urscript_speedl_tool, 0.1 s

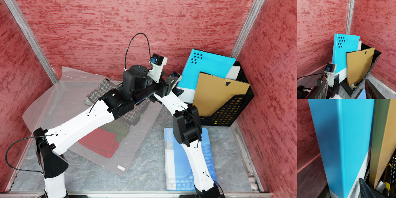R 171 692 640, 82 32 47, 51 -6 -86, 35. L 82 466 500, 72 15 68, 70 -12 -71, 61. Camera 872, 0 77 64, 100 -1 0

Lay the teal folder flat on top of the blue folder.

speedl(in_tool([-0.014, -0.007, -0.047, 0.04, 0.12, -0.07]), a=5) # right
rq_move(172) # right
speedl(in_tool([0.000, 0.000, 0.000, 0.00, 0.00, 0.00]), a=5) # left
rq_move(94) # left
